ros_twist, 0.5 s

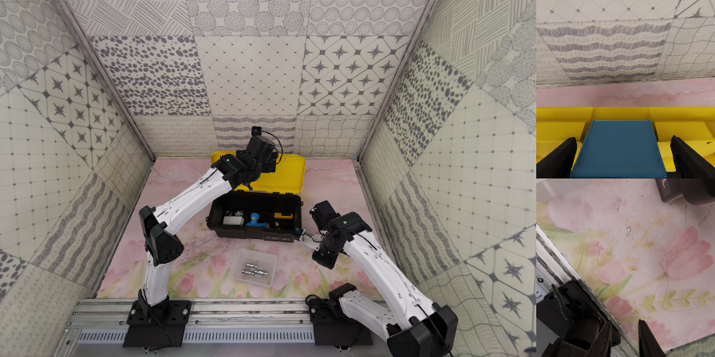R 132 -242 154, 5 5 -100, 87 -50 2, 25. L 441 -30 321, 85 -8 -52, -9 -100 -1, 87. Camera -126 -63 882, 64 0 -77, -1 -100 0

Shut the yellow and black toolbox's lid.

right_twist: {linear: {x: 0.000, y: 0.001, z: 0.000}, angular: {x: 0.00, y: 0.00, z: 0.00}}
right_gripper: {position: 0.024}
left_twist: {linear: {x: 0.000, y: 0.000, z: 0.000}, angular: {x: 0.00, y: 0.00, z: 0.00}}
left_gripper: {position: 0.088}
